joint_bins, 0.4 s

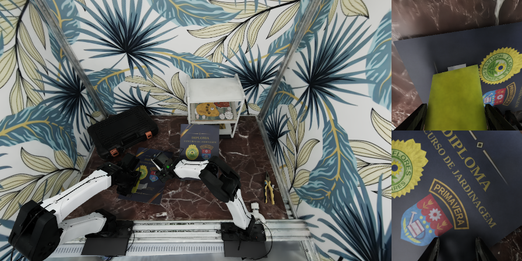R joints 56 120 76 -16 4 7, 278 102 20, 31 39 -86, 75 -66 -2, 46. L joints -25 66 38 -52 -4 -100, 186 229 69, 18 -2 -98, 95 -26 18, 69. Camera -116 -67 895, 63 -1 -78, 2 -100 3

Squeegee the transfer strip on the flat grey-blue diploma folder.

128 128 128 128 128 128 122 109 139 135 129 128 127 148
